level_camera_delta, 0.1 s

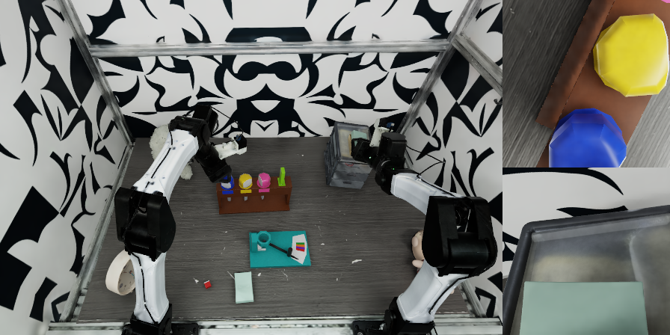R 368 695 664, -7 40 91, 96 29 -5, 50. L -89 703 546, 31 94 16, 48 0 -88, 59. Camera 889, 0 78 63, 100 0 0

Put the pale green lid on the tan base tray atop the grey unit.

R499497507498500500498 L500500500500500500501
